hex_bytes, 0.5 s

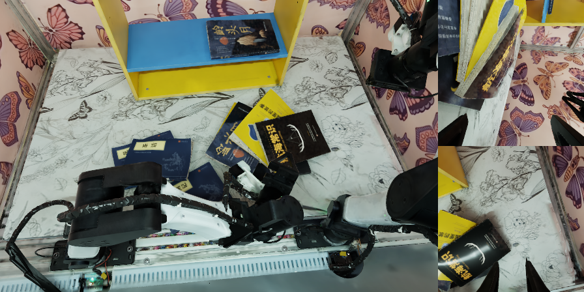R 364 463 427, 2 90 43, 98 7 -20, 29. L 159 607 273, 43 26 87, 11 -97 23, 93. Camera 710, 0 87 49, 100 0 0

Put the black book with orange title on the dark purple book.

7FB8B37BA7AA7B071DB217D874D8547FA80A811000
